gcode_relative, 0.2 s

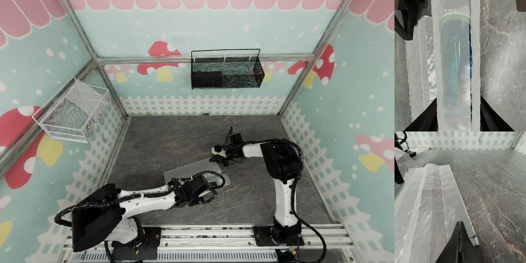R 366 -41 14, -6 90 -43, 100 7 0, 0. L 187 42 32, 39 -27 -88, -91 -28 -31, 55. Camera -58 45 796, 63 0 -77, -1 -100 0

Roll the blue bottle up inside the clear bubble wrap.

T2 G91 G1 X-0.8 Y-1.2 Z0.3 A0.0 B0.0 C0.0 S42.1
